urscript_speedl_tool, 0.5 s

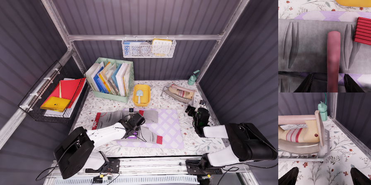R 434 705 418, 31 36 88, 94 5 -34, 87. L -59 742 303, -4 84 54, 100 4 1, 52. Camera 798, 0 78 63, 100 0 0

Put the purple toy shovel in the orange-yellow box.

speedl(in_tool([0.000, 0.000, 0.000, 0.00, 0.00, 0.00]), a=5) # right
rq_move(0) # right
speedl(in_tool([-0.005, -0.001, 0.009, 0.00, -0.01, 0.00]), a=5) # left
rq_move(107) # left
